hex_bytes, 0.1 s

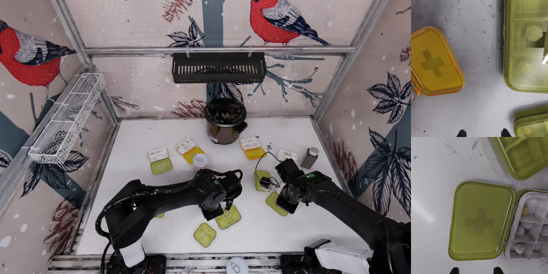R 302 795 341, 4 98 20, 57 -19 80, 25. L 4 803 317, -8 98 17, 41 18 -89, 24. Camera 872, 0 76 65, 100 1 0

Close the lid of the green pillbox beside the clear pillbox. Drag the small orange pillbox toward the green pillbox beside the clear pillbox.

7E57E37FE7F780C7AEBBF80F7E880A80980A81BBC0
